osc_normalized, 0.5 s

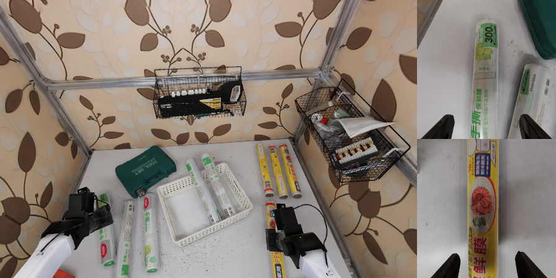R 204 -308 65, 39 -10 -92, -15 -99 4, 61. L 308 343 119, 53 20 -83, 36 -93 0, 70. Camera -55 -57 869, 70 -3 -72, -7 -100 -2

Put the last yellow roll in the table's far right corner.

[-0.003, -0.001, -0.241, 0.000, 0.018, 0.005, -0.32, 0.000, 0.000, 0.000, 0.000, 0.000, 0.000, -0.51]
